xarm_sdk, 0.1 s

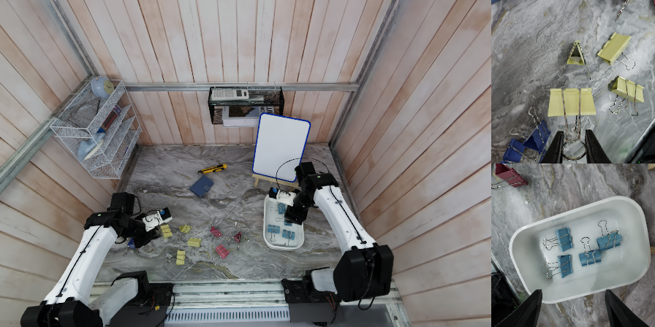R 241 -238 154, 9 23 -97, 92 -38 -1, 70. L 186 273 112, 22 -29 -93, -86 -51 -5, 20. Camera -115 -60 895, 63 -1 -78, -2 -100 0
right.set_servo_cartesian([241.5, -237.7, 153.6, -179.5, -14.2, 67.3])
right.set_gripper_position(626)
left.set_servo_cartesian([186.2, 273.0, 111.8, -176.9, -21.0, -60.5])
left.set_gripper_position(180)

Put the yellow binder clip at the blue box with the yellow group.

right.set_servo_cartesian([241.4, -237.7, 153.8, -179.5, -14.2, 67.3])
right.set_gripper_position(632)
left.set_servo_cartesian([166.5, 267.2, 58.7, -180.6, -22.6, -64.3])
left.set_gripper_position(0)
